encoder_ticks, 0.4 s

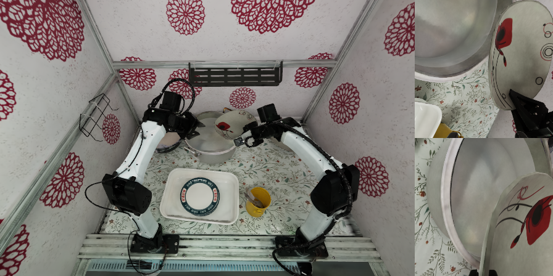R joints 21 104 98 -49 -23 -95, 410 -75 232, 39 56 -73, 68 37 64, 5. L joints -14 100 109 -62 30 -61, 391 119 308, 39 -61 -68, 41 -55 73, 40. Camera -122 61 857, 64 3 -76, 2 -100 -2
2282,3227,3159,1495,1786,962,5,1894,3181,3284,1346,2387,1360,40

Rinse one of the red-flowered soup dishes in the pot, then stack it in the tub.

2283,3233,3182,1525,1664,941,0,1894,3194,3301,1354,2363,1339,40
